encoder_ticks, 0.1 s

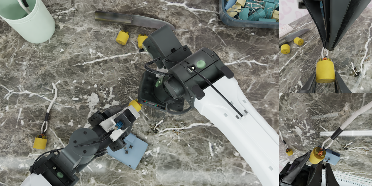R joints 33 115 99 -68 -20 49, 310 -32 125, -10 35 -93, -27 -91 -31, 7. L joints -44 93 29 38 2 10, 288 13 88, 61 -65 -44, -77 -63 -13, 31. Camera 225 4 768, 16 -2 -99, -1 -100 2
2425,3355,3179,1276,1817,2603,7,1546,3102,2374,2482,2070,2166,31

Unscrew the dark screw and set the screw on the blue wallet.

2413,3330,3187,1221,1845,2587,1,1659,3083,2420,2362,2351,2205,0
